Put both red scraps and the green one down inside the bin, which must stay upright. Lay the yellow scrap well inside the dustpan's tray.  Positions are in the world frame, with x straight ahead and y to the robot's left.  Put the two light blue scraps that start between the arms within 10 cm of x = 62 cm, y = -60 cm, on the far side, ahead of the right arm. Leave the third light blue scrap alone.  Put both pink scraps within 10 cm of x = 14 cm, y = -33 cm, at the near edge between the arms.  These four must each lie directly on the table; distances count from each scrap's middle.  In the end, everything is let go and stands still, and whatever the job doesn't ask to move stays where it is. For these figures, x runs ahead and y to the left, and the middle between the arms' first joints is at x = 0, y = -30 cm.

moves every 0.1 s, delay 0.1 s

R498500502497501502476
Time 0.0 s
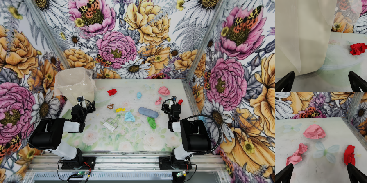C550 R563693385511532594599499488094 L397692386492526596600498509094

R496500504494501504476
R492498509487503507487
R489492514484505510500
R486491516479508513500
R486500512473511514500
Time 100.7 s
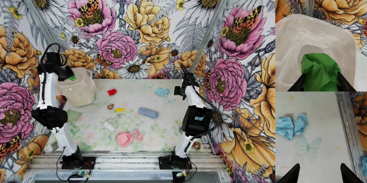C550 R583681398510586550598500480071 L375644409485577562586480546049

L493552520486507504490
L493554516487503501490
L495554510489491494490
L496551507492480488490
L500551503494469483490
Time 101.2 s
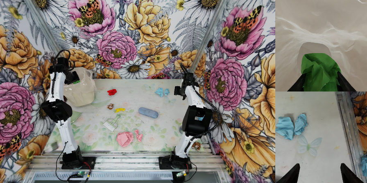C550 R583681398510586550598500480071 L373669417486587547586487550049

L503554500493463479490
L507559497490466478490
L509562497487470479490
L513557493486480481490
L515548490487488483490
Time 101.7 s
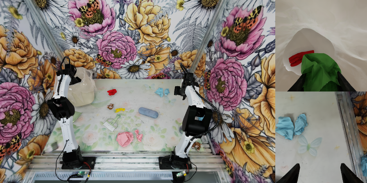C550 R583681398510586550598500480071 L373689417490594532559480578049

L515533487489494486490
L514524487491498488490
L512520488492500490490
L511517489493501491490
L508512490494501493490
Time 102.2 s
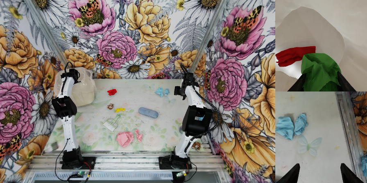C550 R583681398510586550598500480071 L377701415500598522552481583049

L506508491495500494490
L504504492496500496490
L503502492497500496490
L503502492497500496490
L503503492497500496490
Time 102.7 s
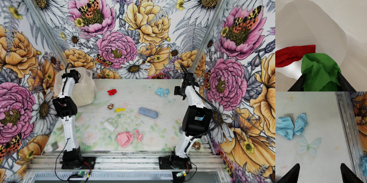C550 R583681398510586550598500480071 L378703415503598520552482584049

L502503492497500497490
L502502494497500498490
L502502495
L501501497
L500501500
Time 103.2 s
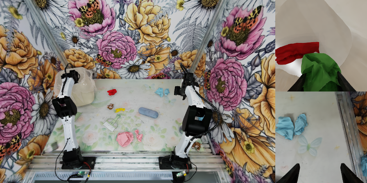C550 R583681398510586550598500480071 L379704413505598517551483584049

hold
L499500502
hold
hold
hold
L500499501501500500521
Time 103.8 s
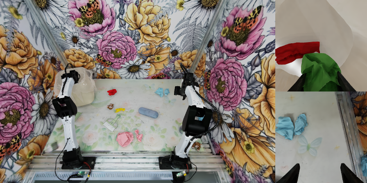C550 R583681398510586550598500480071 L379704413505598516551483584049

L500499501501500500521
L500500501501500500519
hold
hold
hold
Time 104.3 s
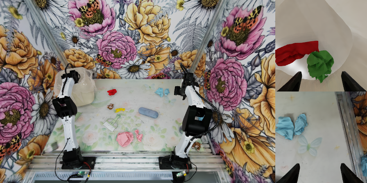C550 R583681398510586550598500480071 L379705413505598517551483584069

L500496500
L500495500
L500494500
L500494500
L500493500
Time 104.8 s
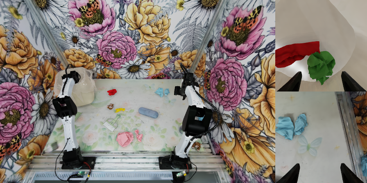C550 R583681398510586550598500480071 L379706413506599516551483585069

L500493500
L500493500
L500493501
L500495501
L500498500
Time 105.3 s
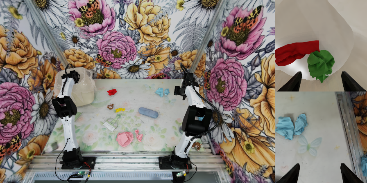C550 R583681398510586550598500480071 L379705413505598517551483584069

hold
hold
hold
hold
hold
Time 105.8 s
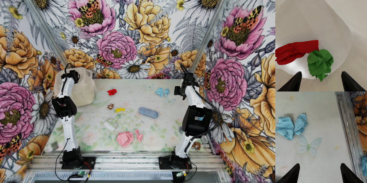C550 R583681398510586550598500480071 L379704413505598517551482584069

hold
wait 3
L497487504503499504500
L494474507506497507500
L490453510512500512500
L486434512517503518500
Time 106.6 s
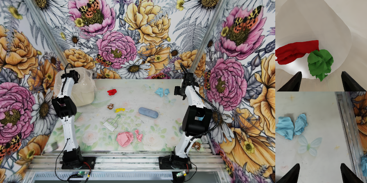C550 R583681398510586550598500480071 L378701413503598520551482584069

L483422512520515523500
L484422510519526526500
L489431506514536528500
L492440503509542530500
L497443496508534526500
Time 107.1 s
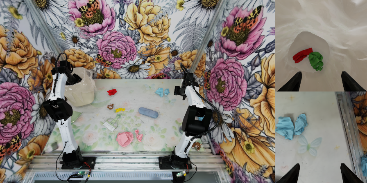C550 R583681398510586550598500480071 L373673415489590543573478565069

L502437490509525520500
L506430482514511512500
L507427477517501505500
L510434479518496501500
L513441487519494499500
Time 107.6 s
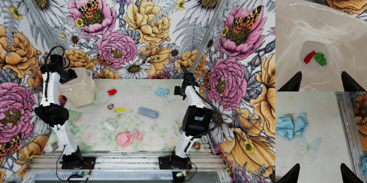C550 R583681398510586550598500480071 L375645406486579559588483545069

L533462500512506507500
L553479510506518518500
L573494520499530529500
L579503523495537538500
L574514524493540541500
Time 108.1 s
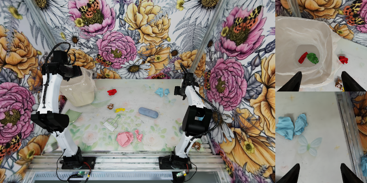C550 R583681398510586550598500480071 L395634404489573568597492524069

L569527527491541541500
L558553528486538534500
L552568529483536528500
L541581527482533518500
L537584527482532509500
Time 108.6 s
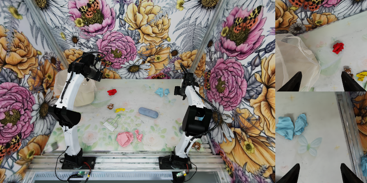C550 R583681398510586550598500480071 L424647411495579561591528471069

L531589525482531499500
L529594526483530492500
L522595526485528487500
L518594525487525485500
L517576523491520486500
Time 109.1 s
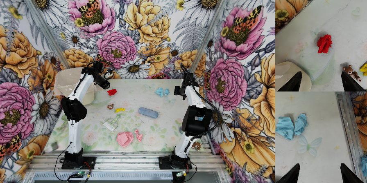C550 R583681398510586550598500480071 L432679418515591539576515437069

L517560519495516489500
L516534514499511492500
L514514512503507494500
L510505511503505496500
L508506510503503497500
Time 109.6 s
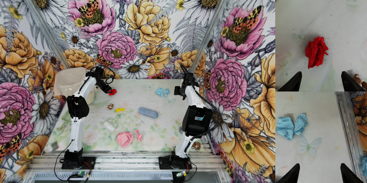C550 R583681398510586550598500480071 L435696421528592528568502426069

L506507508502503498500
L505511506
L504511505
L503511504
L502507503
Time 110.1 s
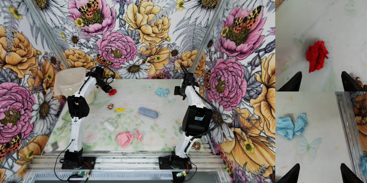C550 R583681398510586550598500480071 L436696423531591529566502425069

L501501502
L501497502
L501497500
hold
hold
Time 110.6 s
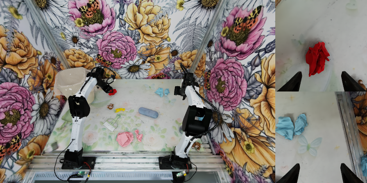C550 R583681398510586550598500480071 L436698424531590529566502425069

hold
hold
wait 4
L499497500
L499496500
L500496500
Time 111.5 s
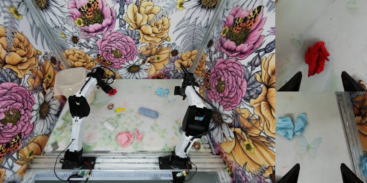C550 R583681398510586550598500480071 L436699423531591528566501424070

L501507505500496500515
L502518510500492500515
L503531515500492500508
L503543518499493500500
L503546517499496501500
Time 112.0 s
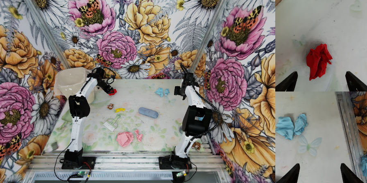C550 R583681398510586550598500480071 L436701426531590531569501428084

L503547513498497502500
L503535510499498502500
L502524509
L502516507
L501515505
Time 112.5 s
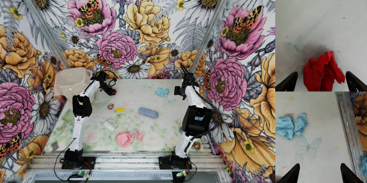C550 R583681398510586550598500480071 L437711429531590531570500429084

L500516502
L500517502498498502500
L500517501498498502500
L500517501498498502500
L500514501
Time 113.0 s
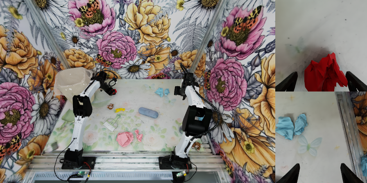C550 R583681398510586550598500480071 L438712430530590531571501429084

L500508501
L499502501
hold
hold
hold
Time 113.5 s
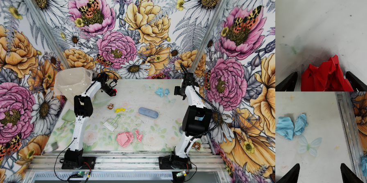C550 R583681398510586550598500480071 L438716430529591531571501430084

hold
L500499499500500500460
L500499499500501500460
L500499499500500500460
L500499499500500500460
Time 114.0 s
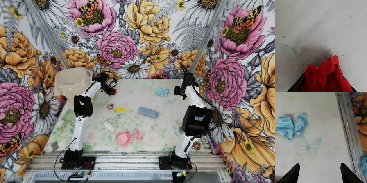C550 R583681398510586550598500480071 L438715430529591531571501430049

L500499499500500500460
L500499499500500500460
L500498499
L500497499
L500497499
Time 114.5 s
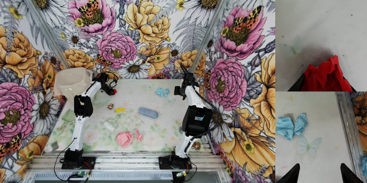C550 R583681398510586550598500480071 L438716430529591531571501430049

L500496500
L500496500
L500496500
L500496500
L500496500
L500497500
L500497500
L500497500
L500497500
L500496500
L499484497
L498473494500500501490
L503457488502494510490
L508443485506489518490
L514441483509484525490
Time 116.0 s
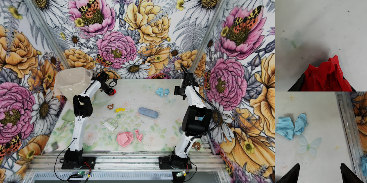C550 R583681398510586550598500480071 L437711427523593530573503432049

L517449482510480528490
L507462481511475529490
L496468482512470529490
L478453479516467521490
L467431478522465513490
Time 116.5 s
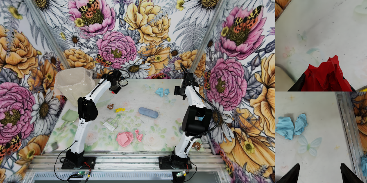C550 R583681398510586550598500480071 L449692418488590542578535448048

L455419476523467502490
L449412479524469494490
L448417481522471489490
L448427483519472487490
L447438485516473485490
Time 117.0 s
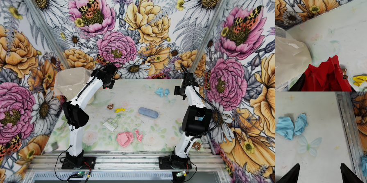C550 R583681398510586550598500480071 L433656406473577558592538492048

L447441487514474483490
L439444491514475478490
L433447493515476474490
L429468496512479473490
L432484503510482473490
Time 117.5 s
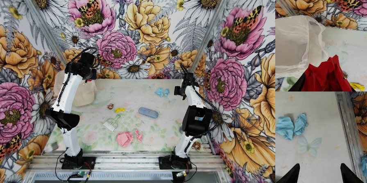C550 R583681398510586550598500480071 L410636402472573562595515526048

L443502511508486475490
L451513519507489477490
L461518523507492480490
L465514524508494482490
L471510524508496486490
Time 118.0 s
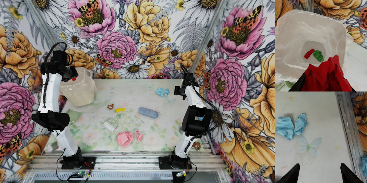C550 R583681398510586550598500480071 L384637401478576561587488547048

L475508523507497489490
L486509522505499492490
L493510522504500495490
L497509521503501497490
L497507519503500499490
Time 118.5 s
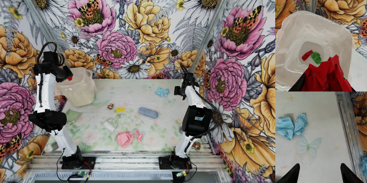C550 R583681398510586550598500480071 L377638402484576563583476551048

L496507518
L495507518
L496506516
L497502510
L498497505
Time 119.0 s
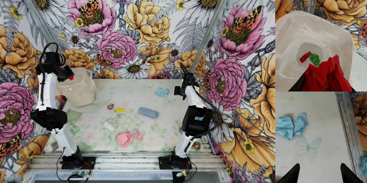C550 R583681398510586550598500480071 L377641406484576563583475551048

L498494501
L499496499
L499498498
L499500498
L500500498
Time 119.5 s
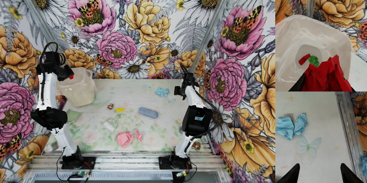C550 R583681398510586550598500480071 L376640407484574565583474550047

L500500498
L500500498
L501500498
L501500498
L501500498
L500500498
L500500498
L498511504497502501490
L496521511494504503490
L492538519490505504490
L489554527486506505490
L488567526484502503490
L488570522484497501490
L490567514486486496490
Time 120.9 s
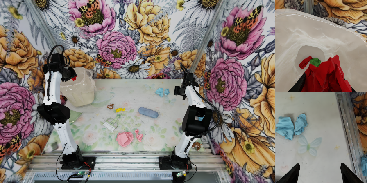C550 R583681398510586550598500480071 L374654415485580557585481549047

L492563510489476491490
L497563504490468487490
L500565499489464485490
L505569494485470485490
L510576490481477486490
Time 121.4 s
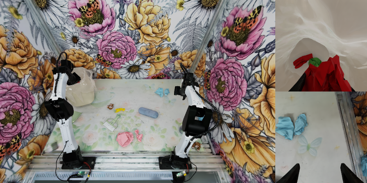C550 R583681398510586550598500480071 L371676418483589542564478573047

L511570486481488488490
L512560483482496490490
L512546483486502491490
L511543484487506492490
L510541484487507494490
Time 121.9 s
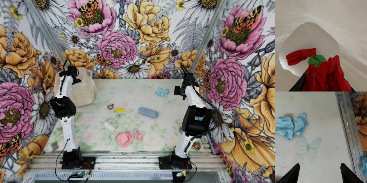C550 R583681398510586550598500480071 L374694416490596526552483584047

L508535488490508495490
L505529490491506496490
L504526490492504497490
L503522491493503498490
L502519491493502499490
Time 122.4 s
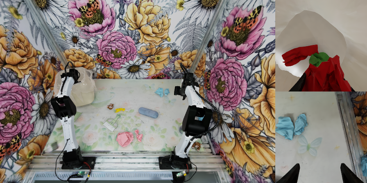C550 R583681398510586550598500480071 L376700414495597522556485581047

L502518491493502499490
L502518491494502499490
L502517491494501499490
L502513493495501499490
L501505497
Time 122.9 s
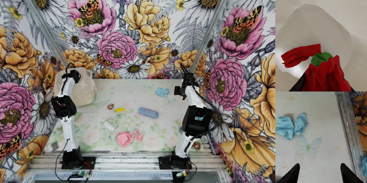C550 R583681398510586550598500480071 L376704412496598518557488581046

L500501498
L500498499
L500497500
L500497500
L500497500
L500497501
L500497501
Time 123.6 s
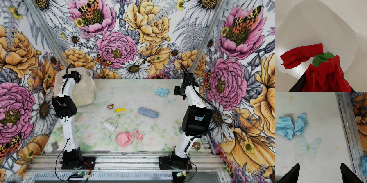C550 R583681398510586550598500480071 L377705412497599516558489581046

L500497501
L500497501
L500497501
L500497501501500500522
L500497501501500500522
L499497501501500500519
L499497501
L500497501
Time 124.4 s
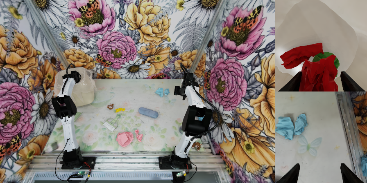C550 R583681398510586550598500480071 L377705412497599516558489581067

L499497501
L499498501
L499498501
L500498501
L500498501
L500498501
L500498501
L500498501
L500498501
L500498501
L500498501
L500498501
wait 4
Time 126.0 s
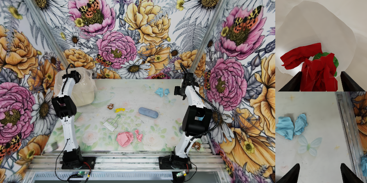C550 R583681398510586550598500480071 L377705412497599517557488581067

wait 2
L498488503502495502500
L496476507505491504500
L493457510510490508500
L490448509512490511500
L489440505513501515500
L490428507516511518500
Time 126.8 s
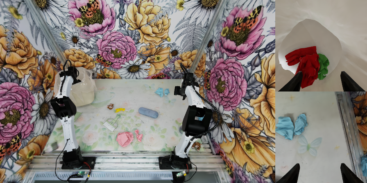C550 R583681398510586550598500480071 L374693416490596527553483583067

L492422504516525521500
L494425502513536523500
L498434495510533520500
L503440491509528516500
L507440483511516509500
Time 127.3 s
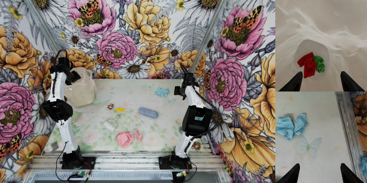C550 R583681398510586550598500480071 L373664416483586549579482559067

L510436476514507503500
L513438471515501499500
L515443473516498497500
L532462474507505505500
L549480474498513513500
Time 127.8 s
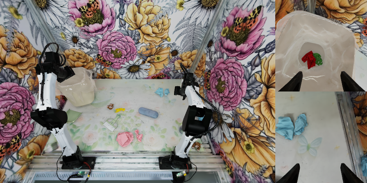C550 R583681398510586550598500480071 L377639403484576563584478549067

L566500474487523522500
L572516470479529529500
L567532470474533532500
L562539471473536533500
L557550477473539530500
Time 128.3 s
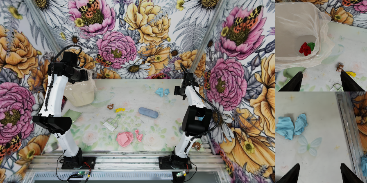C550 R583681398510586550598500480071 L407636392487581557599505515067

L556561483472541528500
L554574491471543525500
L555580497471545522500
L555582499473546517500
L557582499474548513500
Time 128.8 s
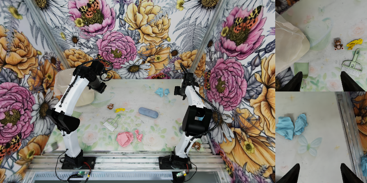C550 R583681398510586550598500480071 L432655386489592537585528456067

L559582497475549508500
L561582499477550505500
L556583497478547501500
L550583496479544498500
L535568497484532497500
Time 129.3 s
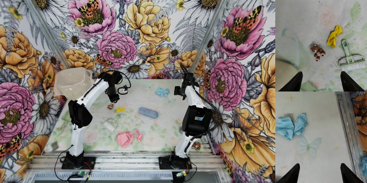C550 R583681398510586550598500480071 L454683385495599513542514410067

L524556496488522497500
L514537496493513498500
L509527494494508499500
L506522494495504500500
L505521494495503501500
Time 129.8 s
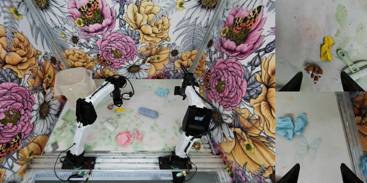C550 R583681398510586550598500480071 L461695386501600505521505402067

L503521493494502501500
L503520492494501502500
L502519493495501502500
L502515494496500502500
L500508497
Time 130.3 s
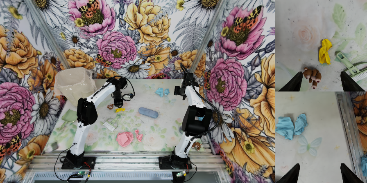C550 R583681398510586550598500480071 L462699385500600502518502402067

hold
L499498501
L499498501
L499498501
L499498501
L500498501
L500498501
L500498501
L500498501
L500498501
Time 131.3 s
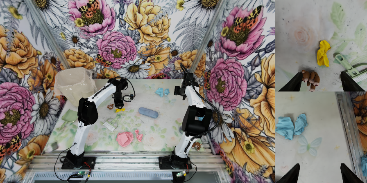C550 R583681398510586550598500480071 L462701384500600500518500402067

L500510502501500500476
L499522502501500500476
L498534500500500500487
L499537501
L501530504
